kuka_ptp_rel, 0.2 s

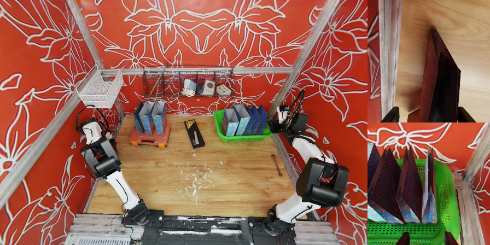R joints -15 95 70 -9 -18 -12, 480 -385 213, 86 8 -51, 9 -100 0, 37. L joints 39 117 101 -76 -2 26, 291 554 102, -4 0 -100, 24 -97 -1, 58. Camera -151 72 881, 67 6 -74, 7 -100 -2

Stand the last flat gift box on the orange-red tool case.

R: GRIP(38.2)
L: PTP_REL {A1 -0.07, A2 0.10, A3 -0.05, A4 0.05, A5 -0.15, A6 -0.19}
